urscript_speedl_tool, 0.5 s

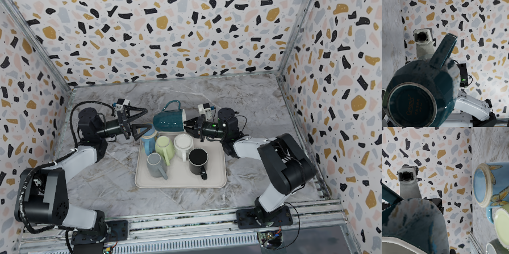R -52 746 491, -96 11 25, 10 99 -4, 8. L -178 687 479, 95 1 30, 1 -100 0, 95. Camera 943, -2 84 54, 100 2 0

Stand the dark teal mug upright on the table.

speedl(in_tool([0.094, 0.057, -0.126, -0.63, -0.11, -0.26]), a=5) # right
rq_move(255) # right
speedl(in_tool([0.006, -0.016, -0.035, 0.31, 0.05, 0.05]), a=5) # left
rq_move(0) # left
